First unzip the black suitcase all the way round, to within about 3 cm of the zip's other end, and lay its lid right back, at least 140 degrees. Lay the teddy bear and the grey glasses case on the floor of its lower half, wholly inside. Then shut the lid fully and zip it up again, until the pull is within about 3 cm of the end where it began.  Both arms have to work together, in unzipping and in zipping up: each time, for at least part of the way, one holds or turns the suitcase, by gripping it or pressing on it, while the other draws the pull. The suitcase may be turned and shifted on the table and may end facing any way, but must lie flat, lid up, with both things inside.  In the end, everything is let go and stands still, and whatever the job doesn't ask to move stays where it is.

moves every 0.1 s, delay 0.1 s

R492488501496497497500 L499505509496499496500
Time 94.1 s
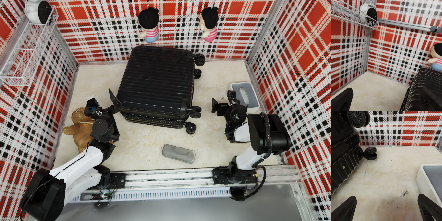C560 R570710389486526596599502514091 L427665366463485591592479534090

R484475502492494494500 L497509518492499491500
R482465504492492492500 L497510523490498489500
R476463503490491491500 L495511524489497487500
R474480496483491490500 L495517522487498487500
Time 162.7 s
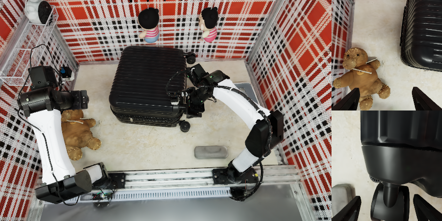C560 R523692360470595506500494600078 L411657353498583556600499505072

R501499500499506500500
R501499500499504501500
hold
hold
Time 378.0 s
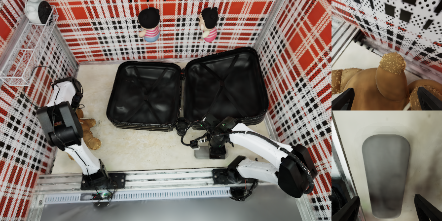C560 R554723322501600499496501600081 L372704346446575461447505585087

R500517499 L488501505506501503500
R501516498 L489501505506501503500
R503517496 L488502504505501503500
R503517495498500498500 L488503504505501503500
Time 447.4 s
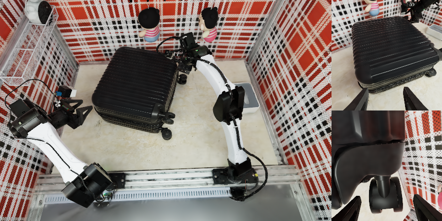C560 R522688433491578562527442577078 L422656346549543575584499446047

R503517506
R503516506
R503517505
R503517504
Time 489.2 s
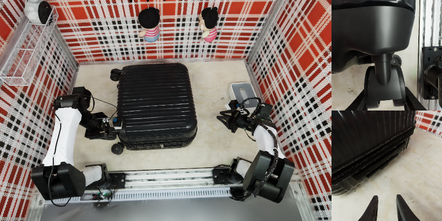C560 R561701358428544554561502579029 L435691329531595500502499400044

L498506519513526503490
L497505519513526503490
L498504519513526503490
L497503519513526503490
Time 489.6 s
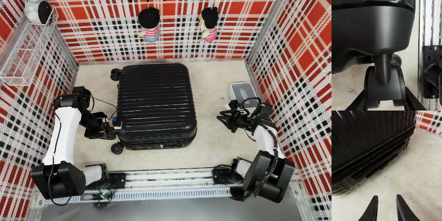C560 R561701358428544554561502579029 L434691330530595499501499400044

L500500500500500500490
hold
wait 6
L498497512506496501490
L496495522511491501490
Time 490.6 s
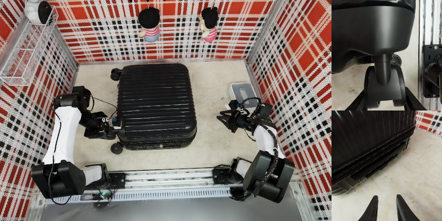C560 R561701358428544554561502579029 L434691330530595499500499400044

L494494531515486502490
L493492540520483502490
L492490550523480502490
L490488560527478502490
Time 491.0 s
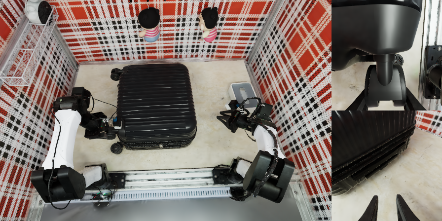C560 R561701358428544554561502579029 L433691330527596505506503400043

L490487569530475502490
L488484577533471501490
L488483576530472500490
L488482575527473498490
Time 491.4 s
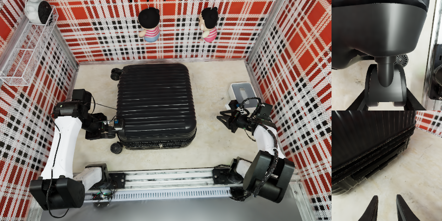C560 R561701358428544554561502579029 L433691331523596513507512401043

L488480573526473497490
L487478572526473496490
L487476571526473496490
L487475571526474496490
L486474570526474496490
L486473570526474496490
L486472569526474496490
L486471569526474496490
L486471569526474496490
L486471569526474496490
L486470569526474496490
L500500500500500500490
hold
L499501502
L499501502
R495486500501501497500 L499501503
R489473501502503494500 L499501503
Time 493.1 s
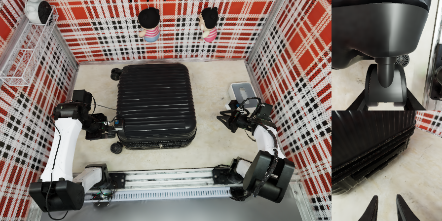C560 R561701358428544554561502579029 L433691331522597514507513401043

R485460502504505492500 L499501503
R480458500503507492494 L499501502500499500530
R478465497500510493494 L499501503500499500530
R477472496497512493500 L500501502500499500526
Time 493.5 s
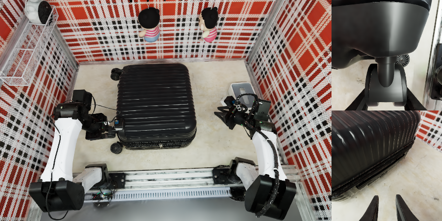C560 R554688357432546558560490579025 L432691332520597516507515401058

R488482499497512495500 L503501498498499498500
R483479497498515496495 L501484495501499497500
R473476492500517496495 L499467494504500496500
R464473486503515498494 L500459494508500495500
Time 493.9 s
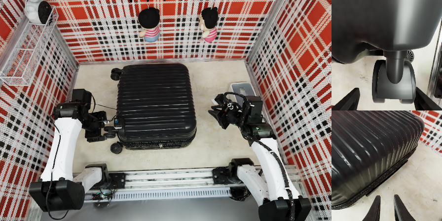C560 R544682354438551559562486577021 L431690333518597518509517402072

R474470490506519501500 L504460493511502495500
R485476498506524504500 L508467491512504495500
R496480506506523504500 L509477491508504495500
R492479503508521507500 L509483495504499494500
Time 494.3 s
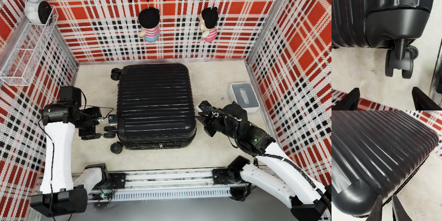C560 R530676343440551561562482576016 L430679333519593530511529405072

R488477500510520510500 L509488498501494493500
R476475490511517513500 L509488499500489492500
R485478497509516512500 L509489499500491493500
R489485497508518514493 L509489500500489493500
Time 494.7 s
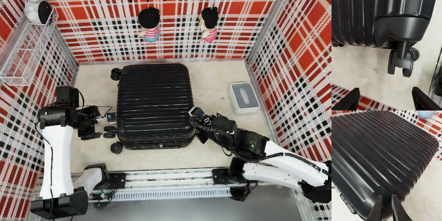C560 R522674337442546568567479571016 L430676333519592534518530406072

R488489493508518516493 L509489500500488493500
R480492481509515517500 L508488500500485493500
R487494489507514514500 L506490500501488495500
R493501491507516515500 L504490501501487495500
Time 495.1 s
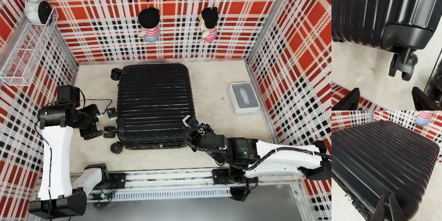C560 R515673330443538573573480566009 L432674333520592535531528409072

R495507489506515517500 L503489502502486495500
R491513479507513519500 L503487503502484494500
R494507487505512517500 L504488503503488496500
R500511493504513517500 L503488503503488495500
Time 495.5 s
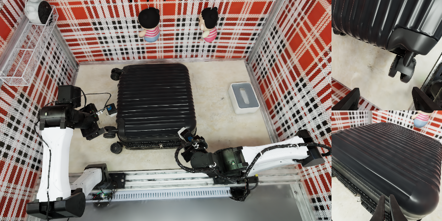C560 R511680323446530578577481561009 L432673334518591536544525414072

R504515496504513519500 L503488504503487495500
R505527493504513518500 L502487504503485494500
R504520494503510514500 L503488504504488496500
R508517501501510515491 L503488504504488495500
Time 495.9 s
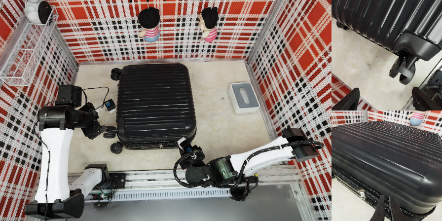C560 R510690319449523583582484555009 L432671334517591539556523421072

R512518507500511516491 L502488504503487495500
R516532509500511513500 L502487505503484494500
R513524508500509510500 L502488505503488496500
R506508511500507510500 L502488505503485495500
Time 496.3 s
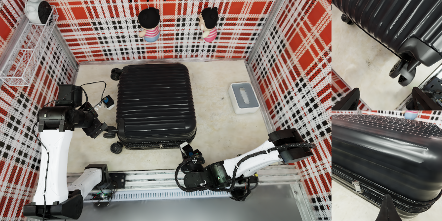C560 R513699320453521586586488550000 L433670335515590541567521429072

R499493514500506511500 L500487506503481494500
R498493516501505508500 L500486507504477492500
R497496515501502505500 L499486508504475491500
R498496514501502504500 L498487508504474491500
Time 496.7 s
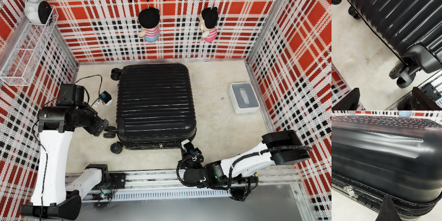C560 R512700324456518588589495545000 L432668336512589543580517442072

R499494514502503504500 L498487508504473491500
R500492516502504504500 L498487508504473491500
R501492519502505504500 L497487508504472491500
R500492524501506505500 L496488508505472491500
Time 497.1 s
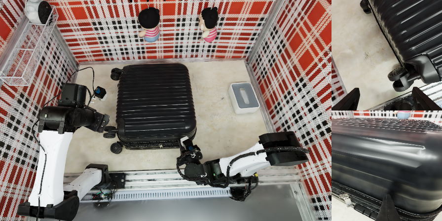C560 R511699327457517589590496544000 L432667337507589546593511464072

R499492528501506506500 L496488508505473491500
R500500500500500500500 L500500500500500500500
R500500500500500500500 L500500500500500500500
R502500496 L501500499500503501500
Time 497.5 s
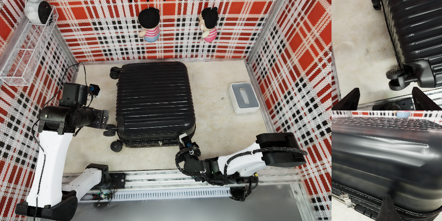C560 R510700329457518589590495544000 L431666338503588547598506482072

R503498500
R502497501
R502496501500502503500 L502500499
R502495501500502504500 L502500500
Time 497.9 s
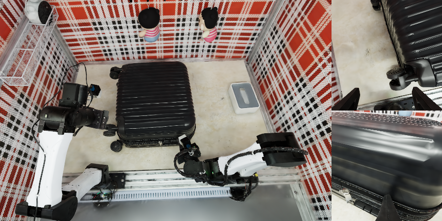C560 R511701329457519588589492545000 L431666338503588547598507480072

R502495501500502504500 L502500500
R501495502500502503500
R500495505500502503500
R499496508
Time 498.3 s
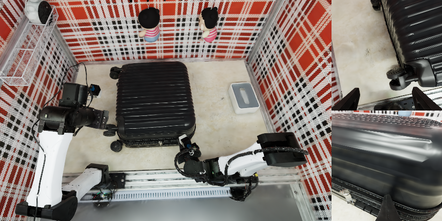C560 R511701329457519588589494544000 L431666338503588547598507480072

R497496510
R494497512
R492497514
R492497517
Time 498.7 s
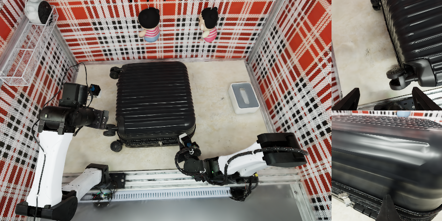C560 R511700330458518589590495544000 L431666338503588547598507480072

R492497519
R492496519
R492497520
R493496517
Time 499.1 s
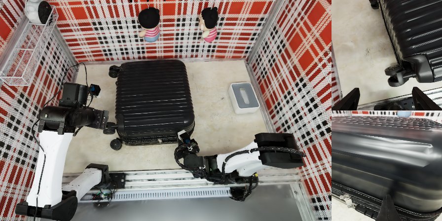C560 R509700333457518589590496544000 L431666338503588547598507480072

R492494524
R490494523
R491493518
R492493515
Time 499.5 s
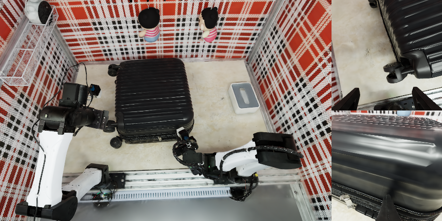C560 R508700337458519589590495544000 L431666338503588547598507480072

R492494514
R492494515
R492493517
R493493515
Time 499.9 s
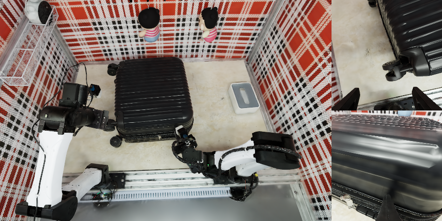C560 R507700338457519588590495544000 L431666338503588547598507480072

R494494513
R495494510
R495494510
R500500500500500500500
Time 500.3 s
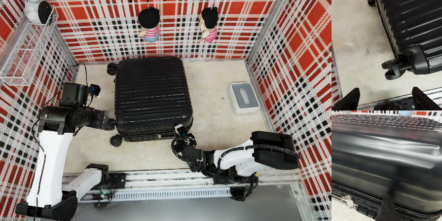C560 R507700339457520588589495544000 L431666338503588547598507480072

hold
R501500500
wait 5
R502503491500503501514 L503497496503493497500
R504506481499506502509 L506495493505486494500
R497507481500507502510 L507495492507480492500
R488507485500508501500 L503495492508475491500
R481509493501509500506 L500496495508472490500
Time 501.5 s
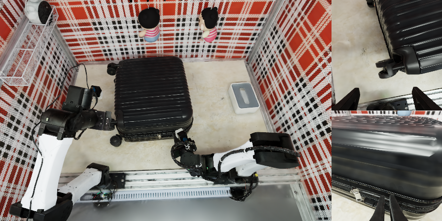C560 R506700334459519589591497542011 L435665336505586550599502488072

R477510495501507500500 L499497498509470490500
R477513496502506500506 L498499501509469490500
R477515495502505500500 L498500503510469489500
R476515494503505501506 L496500504511467489500
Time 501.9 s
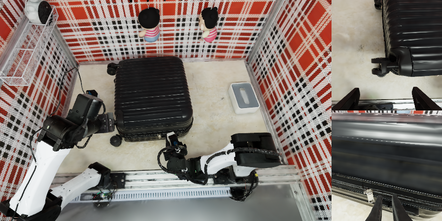C560 R498703333465518592593496536018 L438665333502583556599492508072

R475514493503504502500 L496501504512467489500
R484510495502503503500 L496503505512467490505
R493505497501502502500 L494506505513467490505
R500502498 L492508504513467491500
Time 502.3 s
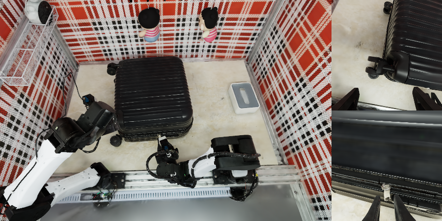C560 R491707331468516593594495534022 L440666333496578562593481530075

R500502498 L492511503513468491500
R499502498 L490514501514468492500
R499502498 L488516500514469492500
R499502499 L485517499514469492500
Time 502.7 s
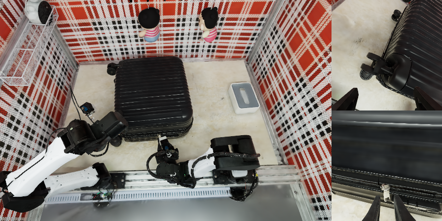C560 R491707331468515594594497533022 L442671333488573567581468550076

R500503499 L483516500513469492500
R500503500 L483511502508470492500
R500502500 L484508504503472493500
L485504506498474493500
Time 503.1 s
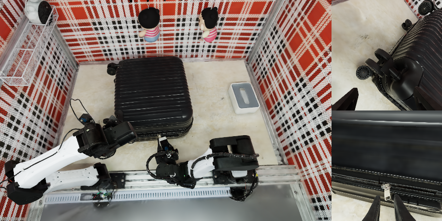C560 R491708331468515594595496532022 L440677333477571567561457566076

L487502507493476492500
L492501508491478489500
L496501508490480488500
L497506509489482489500
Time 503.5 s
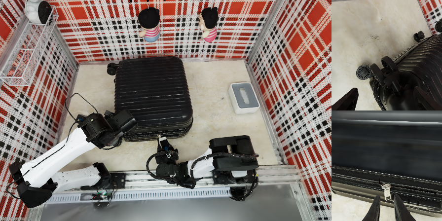C560 R491708331468515594595497532022 L436678336468577555537457582076

L497509509487482490500
L495514508486484493500
L495516505486487495500
L495515502488490497500
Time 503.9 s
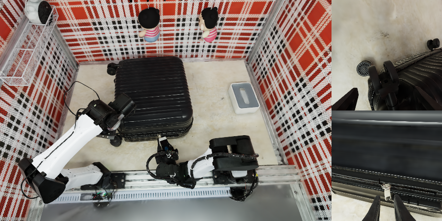C560 R491708331468515594595497532022 L435682341465586538516466593076

L496509500491494498500
L496506500493495499500
L495505500494495499500
L494505500493495500500
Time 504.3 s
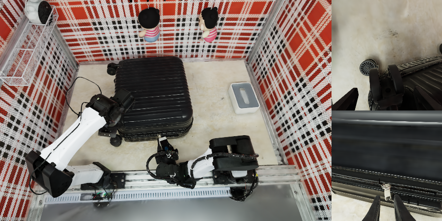C560 R491708331468515594595497532022 L434687342466590527507474596076

L494506500493495500500
L494506500493495500500
L493506499493495500500
L494503499494496500500
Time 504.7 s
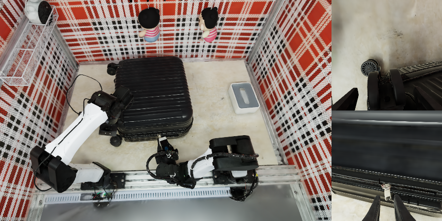C560 R491708331468515594595497532022 L433689343465592520501479598076

L496500498496498501500
L497498498
L496497497
L496497497
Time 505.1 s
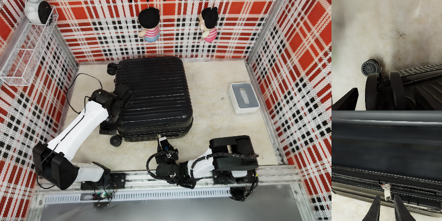C560 R491708331468515594595497532022 L432690343466593517499482598076

L496497497
L496498496
L496499496497500502500
L496500496
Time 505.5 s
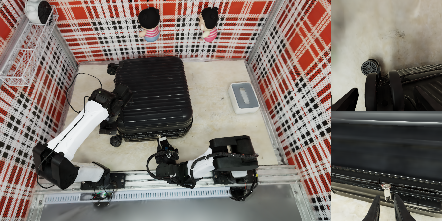C560 R491708331468515594595497532022 L432690343466593516499482598076

L497500497
L498500498
hold
hold
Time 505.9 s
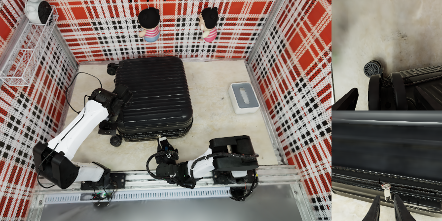C560 R491708331468515594595497532022 L432690342465592514499484599076

hold
hold
R499501504 L499500501501500500473
R498502507 L499500501501500500473
R497502509 L499501502501500500486
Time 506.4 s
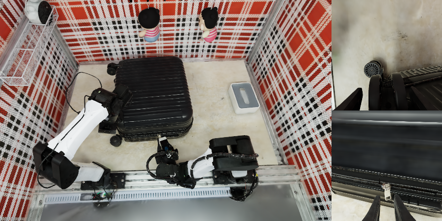C560 R491708331468515594595497532022 L431690342465592514499484599057

R496502509
R496500508 L499501501501500500472
R495500508 L500501501501500500472
R495499508 L500501499500500500477
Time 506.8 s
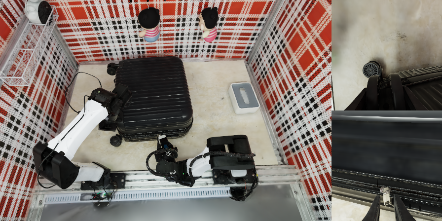C560 R491708333469515594595496532022 L431690343465592515499483599046

R495500505 L500501499500500500460
R495499502 L500501499500500500460
R496499500 L500501500500500500460
R496498500
